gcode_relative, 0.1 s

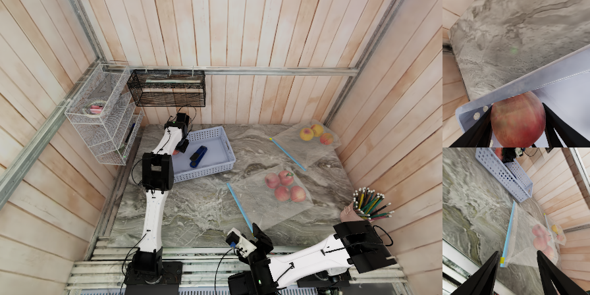R 103 -40 137, 90 10 -42, 38 -63 67, 59. L 575 299 47, 34 33 -88, -22 -88 -42, 69. Camera -117 72 882, 63 -2 -77, -2 -100 1

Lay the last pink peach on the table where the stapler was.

T1 G91 G1 X0.0 Y0.0 Z0.0 A0.0 B0.0 C0.0 S60.2
T2 G91 G1 X-0.3 Y0.7 Z17.7 A0.0 B-2.7 C0.3 S65.4
